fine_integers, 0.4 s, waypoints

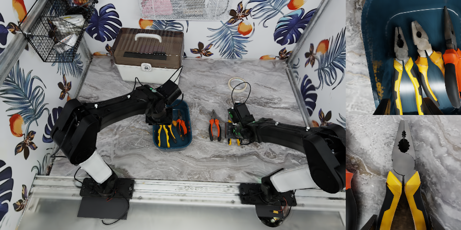R 265 -204 21, 48 1 -88, 1 -100 -1, 52. L 260 113 95, 28 -1 -96, 2 -100 2, 33. Camera -183 35 834, 54 3 -84, 4 -100 -1
26533,-20401,2071,-30343,-112,-7722,5212,26047,11277,9465,30971,331,4360,3293

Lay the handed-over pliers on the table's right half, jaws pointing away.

26606,-20454,2248,-30423,-141,-7743,6830,29586,11791,6273,31960,1484,2950,3188
